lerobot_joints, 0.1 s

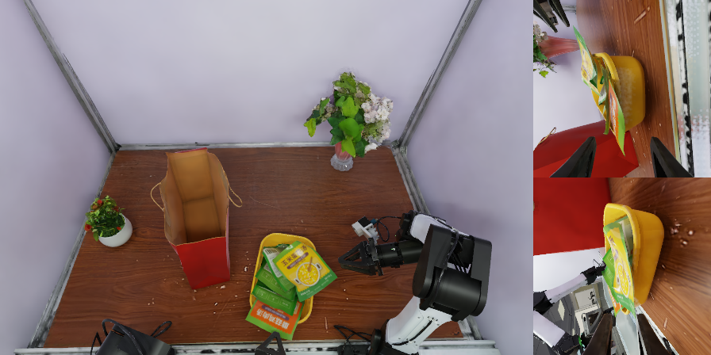R joints -22 99 52 -81 -60 -42, 214 -234 116, 1 92 -39, -3 -39 -92, 26. L joints -111 111 70 -58 -61 -8, 23 -40 96, 84 -24 -48, -45 19 -87, 55. Camera -105 -29 886, 62 0 -78, -1 -100 -1
{"right_j1.pos": -22.1, "right_j2.pos": 98.7, "right_j3.pos": 51.6, "right_j4.pos": -81.1, "right_j5.pos": -59.5, "right_j6.pos": -42.1, "right_grip.pos": 27, "left_j1.pos": -111.2, "left_j2.pos": 111.3, "left_j3.pos": 69.8, "left_j4.pos": -58.1, "left_j5.pos": -61.2, "left_j6.pos": -7.6, "left_grip.pos": 58}

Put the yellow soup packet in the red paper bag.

{"right_j1.pos": -18.2, "right_j2.pos": 100.6, "right_j3.pos": 46.8, "right_j4.pos": -72.8, "right_j5.pos": -64.1, "right_j6.pos": -39.5, "right_grip.pos": 28, "left_j1.pos": -111.2, "left_j2.pos": 111.9, "left_j3.pos": 69.4, "left_j4.pos": -60.0, "left_j5.pos": -63.6, "left_j6.pos": -8.6, "left_grip.pos": 60}
